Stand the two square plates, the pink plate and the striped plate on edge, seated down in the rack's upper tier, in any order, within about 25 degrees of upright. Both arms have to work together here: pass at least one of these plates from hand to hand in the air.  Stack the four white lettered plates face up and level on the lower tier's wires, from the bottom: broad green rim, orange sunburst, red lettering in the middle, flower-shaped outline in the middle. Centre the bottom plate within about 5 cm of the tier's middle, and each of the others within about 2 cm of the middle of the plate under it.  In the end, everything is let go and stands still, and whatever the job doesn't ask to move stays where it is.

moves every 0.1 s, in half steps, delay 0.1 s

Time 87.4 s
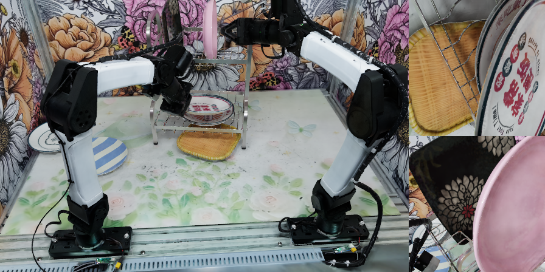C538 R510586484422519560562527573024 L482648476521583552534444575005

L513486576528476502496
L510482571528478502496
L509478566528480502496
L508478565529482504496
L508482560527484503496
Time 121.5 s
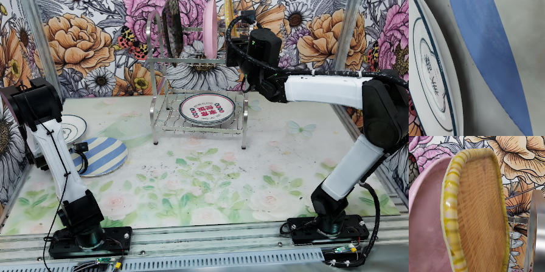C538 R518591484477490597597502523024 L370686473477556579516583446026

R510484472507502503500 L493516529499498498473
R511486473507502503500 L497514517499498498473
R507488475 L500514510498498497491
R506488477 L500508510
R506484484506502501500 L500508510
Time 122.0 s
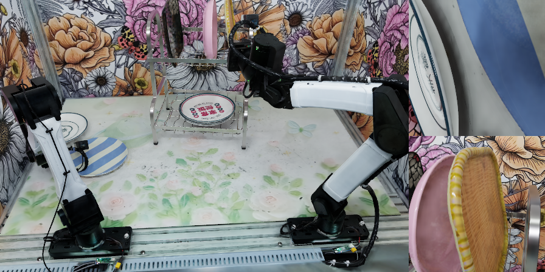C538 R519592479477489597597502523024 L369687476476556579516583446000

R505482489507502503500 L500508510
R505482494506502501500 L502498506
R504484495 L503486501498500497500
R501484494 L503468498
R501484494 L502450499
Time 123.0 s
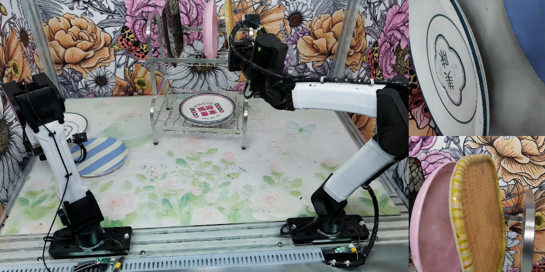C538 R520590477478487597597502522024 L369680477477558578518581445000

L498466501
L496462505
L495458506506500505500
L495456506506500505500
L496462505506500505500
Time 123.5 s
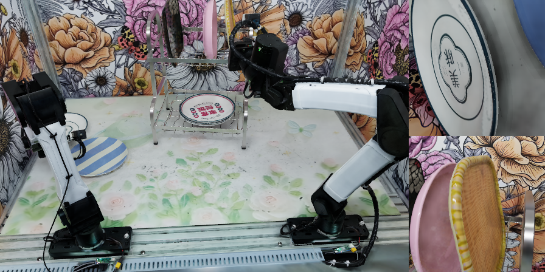C538 R520590477478487597597502522024 L369678477478559578518581444000

L496468505506500505500
L496472505506500505500
L496472505505500504500
L496472505505500504500
L496472505505500504500
L496474505505500504500
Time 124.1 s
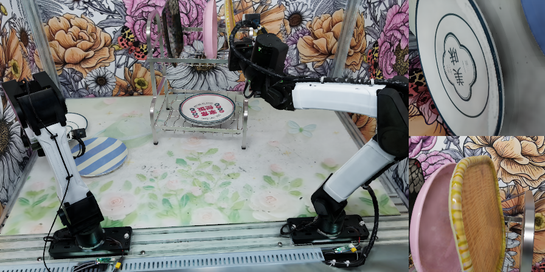C538 R520590477478487597597502522024 L369676477477558578518581444000

L498484504
L499494503
hold
hold
L502504499501508502529
L502506496501516502529
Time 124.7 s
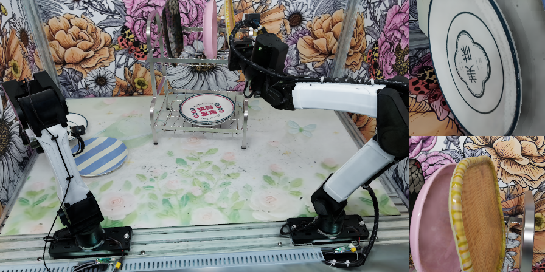C538 R520589477478486597597502522024 L369673477476557579517582446010

L499514496501520502524
L495524493501524502506
L492536496500520500500
L495548496499518498500
L502540499500514500500
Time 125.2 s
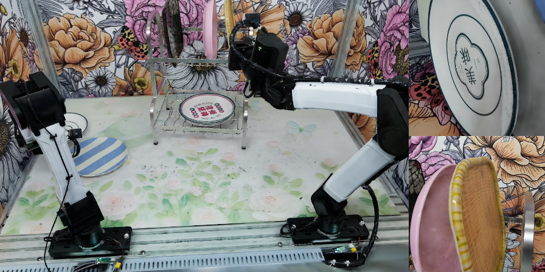C538 R520589477478486597597502522024 L368675477483556581512583445033

L500532500501512502500
L498526501503510501500
L497528499501508502500
L497530499
L497530499
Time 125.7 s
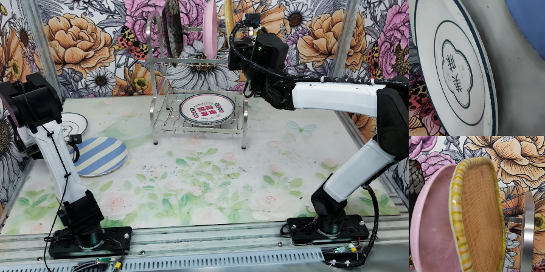C538 R520589477478486597597502522024 L368679477486556581510583445033

L499526498
L501528497501504497500
L501530497
L502530496
L502528496
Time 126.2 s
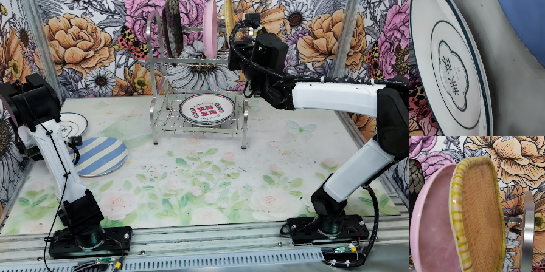C538 R520589477478486597597502522024 L367682478486556582509583445033

L502522496
L503520493
L503520493
L503522493
L503520493
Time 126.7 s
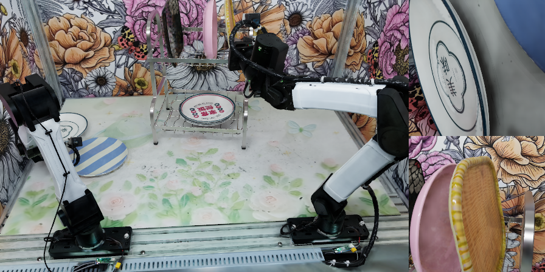C538 R520589477478487597597502522024 L367682478486555582509583445033

L504512495
L505506497
L505504497
L504504495
L504506495
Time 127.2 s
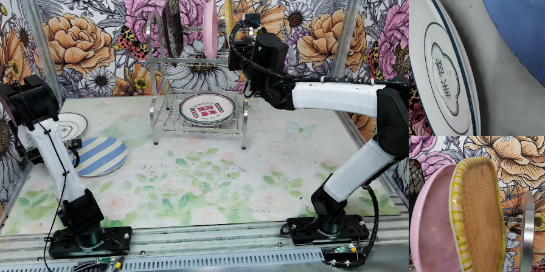C538 R520589477478487597597502522024 L367683478488555582509583445033

L502506496
L501504497
hold
L498510504
L497516509
L496520515
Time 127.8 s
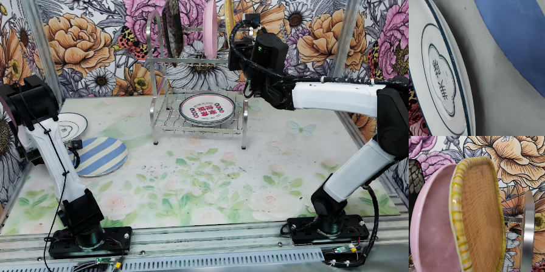C538 R520589477478487597597502522024 L368685477488556582509583445033

L494516523
L493518529
L493520529493496497500
L499520530492496496500
L500520529491496494500
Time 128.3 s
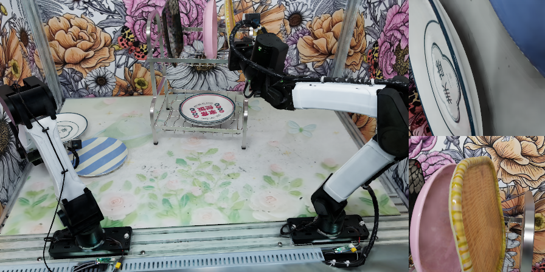C538 R520589477478487597597502522024 L366685481488553584506585448033

L499520527491496494500
L498520526491496494500
L501518516491494494466
L504518509491494494466
L502510506494496495488
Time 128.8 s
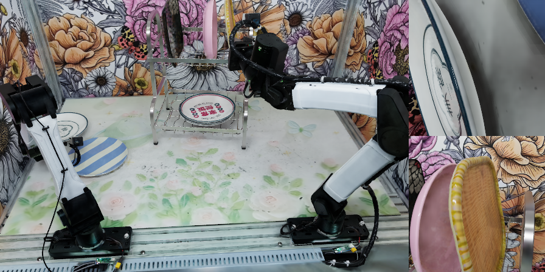C538 R520589477478487597597502522024 L365686486488554584506584447010

L501510504494496495494
L504500502491496494494
L506488501490496492494
L506476498490496492494
L508464494491496494494
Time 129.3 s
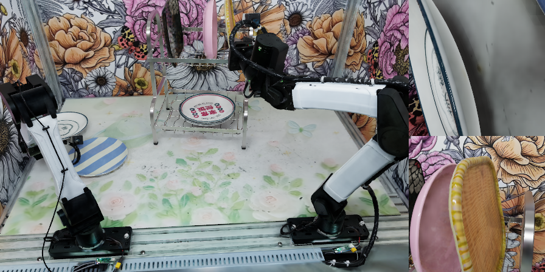C538 R520589477478487597597502522024 L365685487489555583508584446007

L507448495494496495494
L504434499
L499426506501498502494
L493418515506498505494
L489422520511500509494
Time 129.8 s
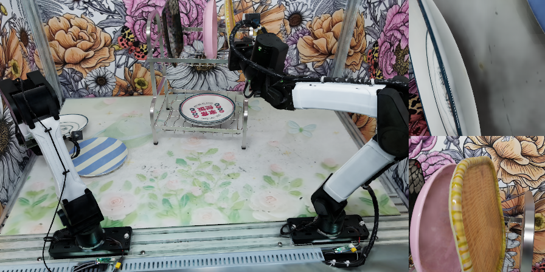C538 R520589477478487597597502522024 L367682483490562578513578439007

L488428525514500510494
L487430526515500511494
L487430526516500513494
L487430526516500513494
L487430526516500513494
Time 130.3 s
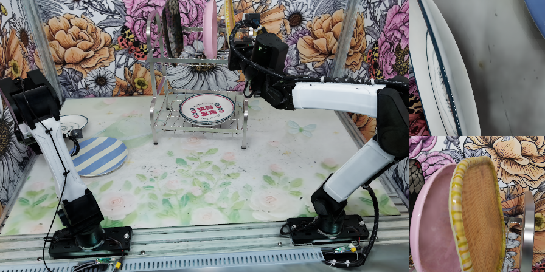C538 R520589477478487597597502522024 L367682483491563577514578438007

L487434526518500512494
L487448523514500510494
L492472513509500506494
L497492507
hold
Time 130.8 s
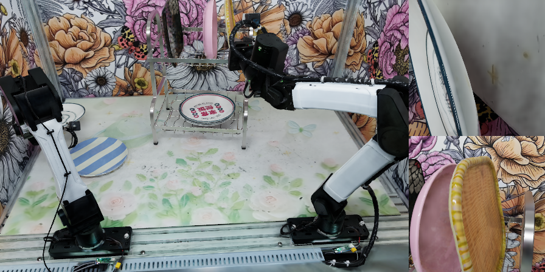C538 R520589477478487597597502522024 L365673486488557581510582444007

hold
hold
L499504498
L501506497
L501506497
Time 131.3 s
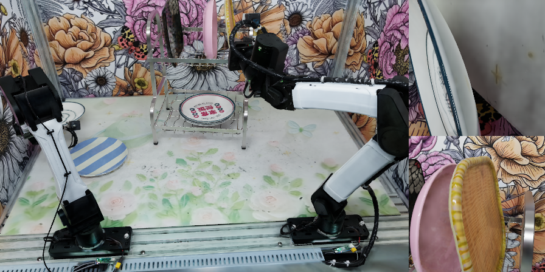C538 R520589477478487597597502522024 L365672487487556582509583445007

L501506497
L501506497
L501506497
L501504497
L501506497
L502506499
L502504499
L502506499
L502506499
L514500493
L524496486496502498494
L535486481495502496494
L541470482496504498494
L544462482494502499494
L546466478493502497494
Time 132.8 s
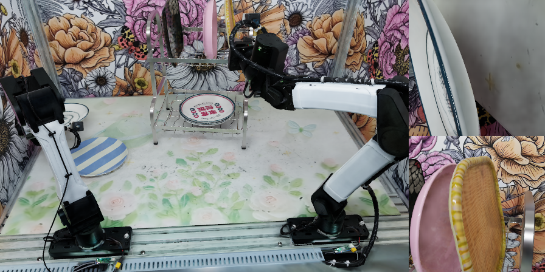C538 R520589477478487597597502522024 L370671485489557582509582444007

L559472466489502495494
L570476457485502493494
L558484460485500493494
L559480462487500495494
L560482456487498495494
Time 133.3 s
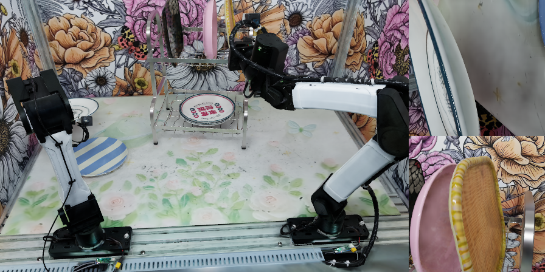C538 R520589477478487597597502522024 L381663481492558581506581442007

L574480449484500494494
L557484459487500495494
L552482459487500495494
L556488454487498495494
L569486445485498496494
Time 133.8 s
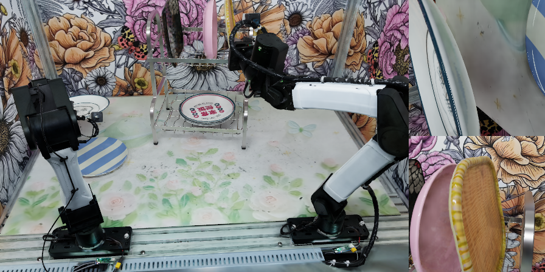C538 R520589477478487597597502522024 L393656475494560580505580440007

L557490456487500495494
L551488455488498496494
L552490452487496495494
L564484444486496497494
L550490456488498496494
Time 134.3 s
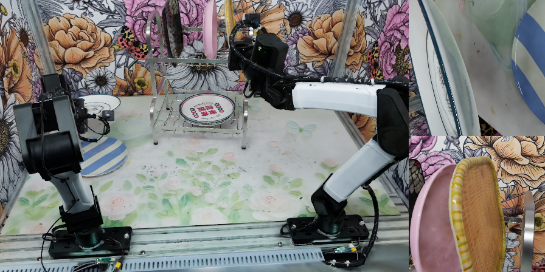C538 R520589477478487597597502522024 L405650469497561579503579439007

L546492454488496496494
L545498449486496497494
L557488441487496499494
L543492453490498500494
L540492453490494500494
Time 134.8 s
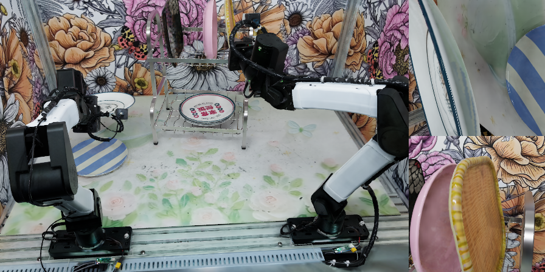C538 R520589477478487597597502522024 L418644462501561579501579439007

L542494452487494499494
L553486447488494501494
L561476448493498500494
L558470453496496501494
L555462460498494501494
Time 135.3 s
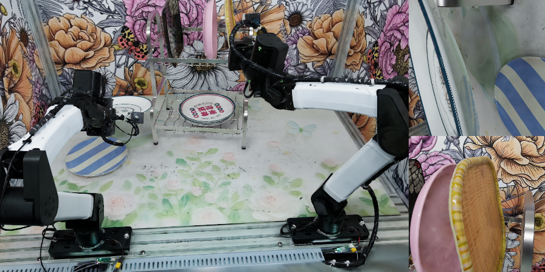C538 R520589477478487597597502522024 L434642453507564576497577436007

L528468474501490502494
L527470484503488501494
L536474489503490501494
L558470492504496502494
L544468497504494502494
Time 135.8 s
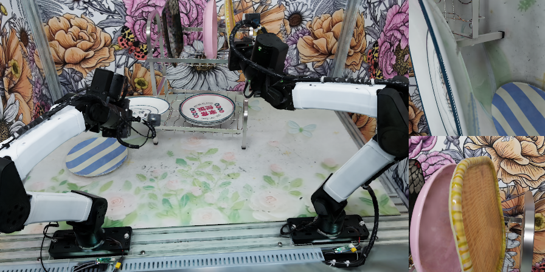C538 R520589477478487597597502522024 L446639448512564576495577436007

L537472508506490501494
L541476518506490501494
L556478525506492501494
L550474524507494500494
L549468536512492499494
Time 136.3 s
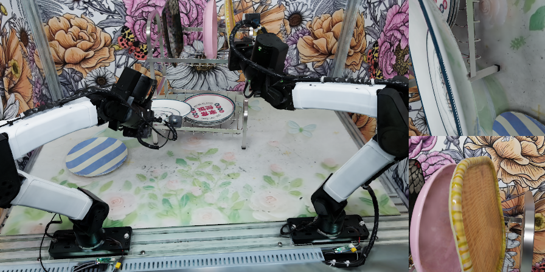C538 R520589477478487597597502522024 L461640448516567573490574434007

L551466545513490498494
L563470553514492500494
L553472546513494498494
L547476555513492498494
L544476564514490500494
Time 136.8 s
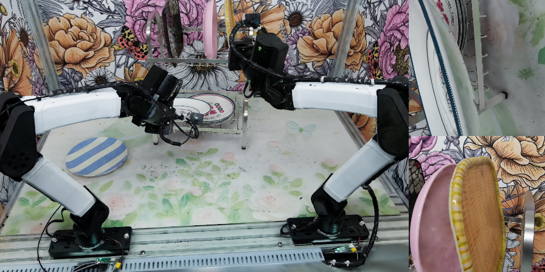C538 R520589477478487597597502522024 L474641454518567572488574434007

L554478575514490500494
L544478560514492500494
L537480564514490500494
L534482574516490501494
L538486588514490503494
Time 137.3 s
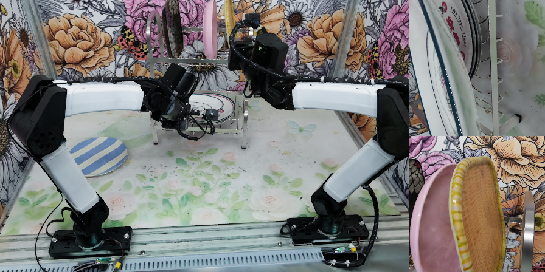C538 R520589477478487597597502522024 L485644465517566573489575435007

L536494592514490503494
L529498594515488504494
L513490576514490503494
L510492571514490503494
L509492569512490504494
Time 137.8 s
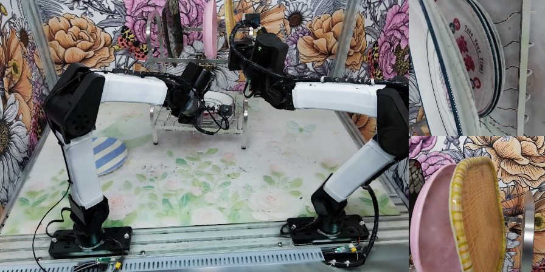C538 R520589477478487597597502522024 L492649477516565575489576436007

L514496573512490504494
L512502570512492504494
L500496549511492505494
L498494543511492505494
L500490542512492504494
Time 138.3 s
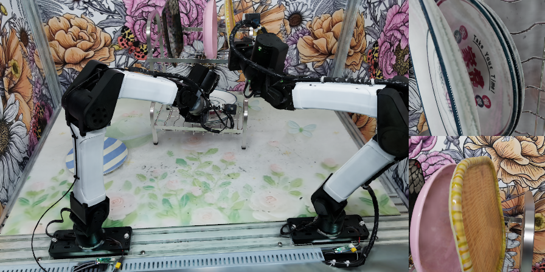C538 R520589477478487597597502522024 L495653485514564576490577437007

L498486540512494504494
L496492537511492505494
L493492536508492504494
L495490535509492503494
L494492533508492504494
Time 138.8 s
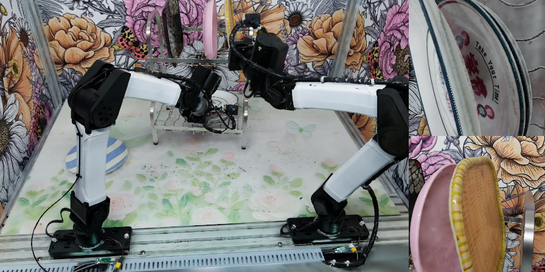C538 R520589477478487597597502522024 L497655488514563577490578438007

L494492531508492504494
L493490529508494504494
L493492529508494504494
L492494527508494504494
L493494525508494504494
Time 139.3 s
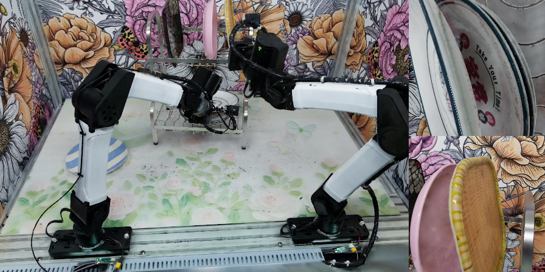C538 R520589477478487597597502522024 L497657490514562577490578439007

L493492522506494505494
L492488520506494505494
L492488520506494505494
L492486520506494505494
L492486520506494505494
L490488517506494505494
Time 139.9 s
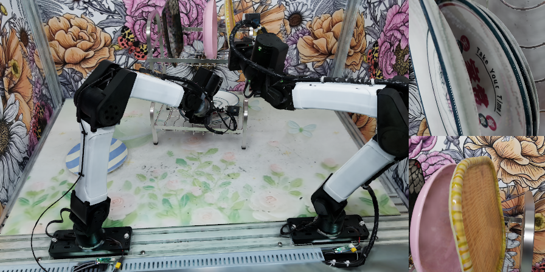C538 R520589477478487597597502522024 L498657491514562577490579439007

L488492511505494504494
L489498505502496503494
L494500502
hold
hold
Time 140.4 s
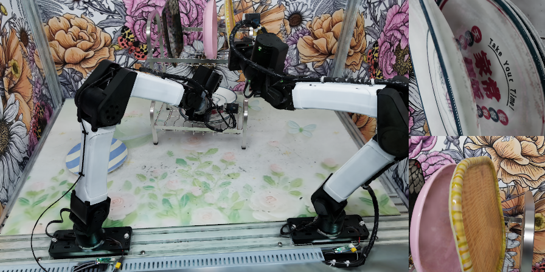C538 R520589477478487597597502522024 L496656493511560579490580441007

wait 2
L502510503502496499494
L501518509502492499494
L501530509502490499494
L505534507502492499494
L504532502501494497494
L504530499
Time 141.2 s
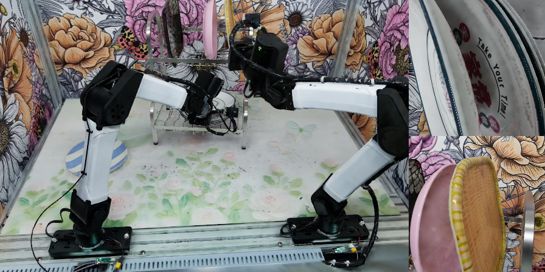C538 R520589477478487597597502522024 L496661495507560580490580441007

L502522496501496497514
L502520492501498497507
L499520488
L497526485
L495530482492500503500
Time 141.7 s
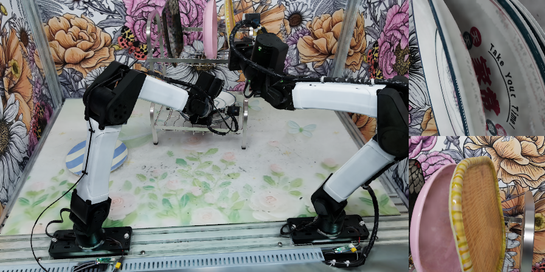C538 R520589477478487597597502522024 L497660497507556582494583444013

L495532482491500504500
L495530482491500504500
L495522486492500503508
L498518489494500502509
L499512491495500503505
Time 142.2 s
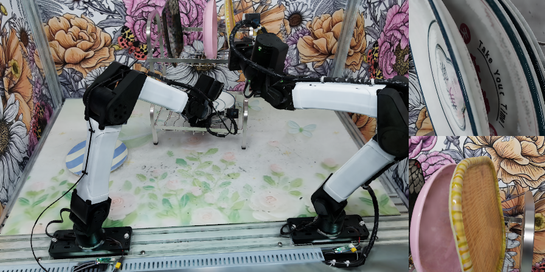C538 R520589477478487597597502522024 L496663496506558581494581442021

L501508494
L502506496
hold
L499498491
L498494480
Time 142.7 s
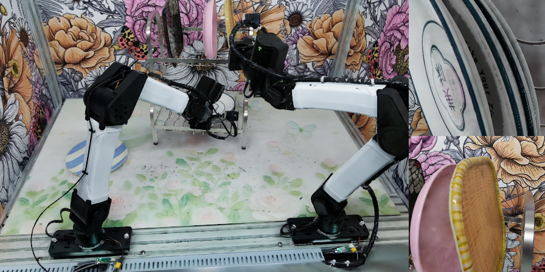C538 R520589477478487597597502522024 L496664495505560580493580440022

L495490467
L492486457
L491474438496500501500
L491464426494500502500
L487452417492498498500
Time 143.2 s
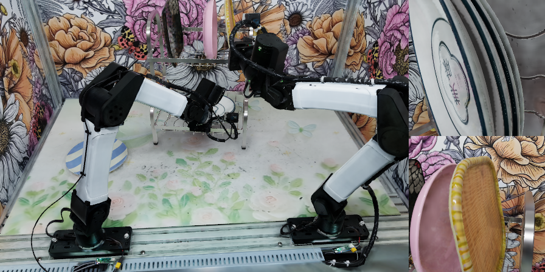C538 R520589477478487597597502522024 L496662488505559580494581441022

L479440417494494492500
L476444441498492489500
L472444442497488485500
L470448438495486479500
L467444428495484475500
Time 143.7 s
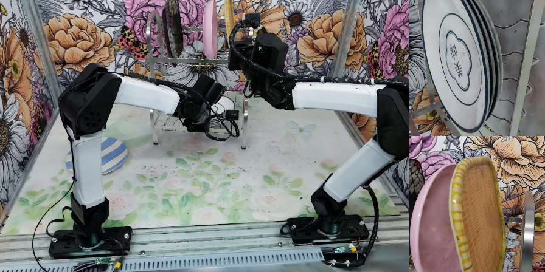C538 R520589477478487597597502522024 L494653476507560580500580440022

L473454446496488481500
L472450449496486476500
L470452446495484475500
L469454441493484473500
L469442437497484468500
